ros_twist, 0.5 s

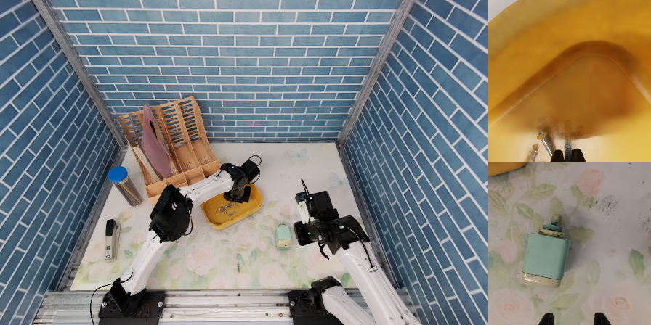R 189 -251 170, 40 11 -91, 27 -96 0, 30. L 390 -34 29, 23 -2 -97, -19 -98 -2, 4. Camera -122 -51 901, 63 -1 -77, -1 -100 1

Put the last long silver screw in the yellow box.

right_twist: {linear: {x: 0.000, y: 0.000, z: 0.000}, angular: {x: 0.00, y: 0.00, z: 0.00}}
right_gripper: {position: 0.030}
left_twist: {linear: {x: -0.073, y: 0.005, z: 0.114}, angular: {x: 0.01, y: 0.01, z: 0.12}}
left_gripper: {position: 0.022}
